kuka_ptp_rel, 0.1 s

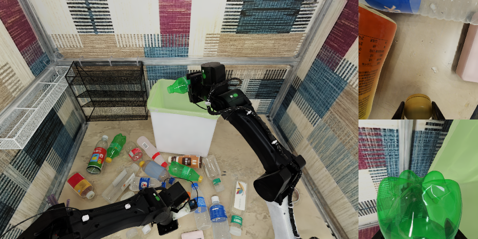R joints 31 125 145 -37 9 90, 544 -17 395, 89 34 -31, -28 -14 -95, 61. L joints -56 84 47 -41 0 19, 154 75 49, 11 -18 -98, -96 -26 -6, 29. Camera -64 62 804, 70 -5 -71, -5 -100 1

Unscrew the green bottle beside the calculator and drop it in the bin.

R: PTP_REL {A1 -0.06, A2 0.30, A3 0.36, A4 -0.02, A5 0.19, A6 -0.11}
R: GRIP(20.0)
L: PTP_REL {A1 -0.09, A2 0.05, A3 -0.31, A4 0.45, A5 -0.13, A6 -0.19}
L: GRIP(0.0)
